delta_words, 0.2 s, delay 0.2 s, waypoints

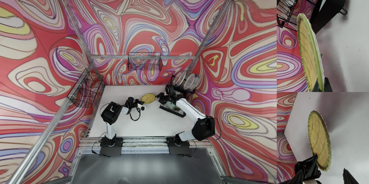R 202 690 481, -46 75 49, 58 66 -48, 60. L 59 784 494, 86 28 43, -4 88 -48, 5. Camera 892, 0 77 64, 100 0 0

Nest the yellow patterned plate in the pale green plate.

R left 4 down 6 near 8 tipnear 1 ccw 2 close 1 L up 1 tipaway 0 close 5
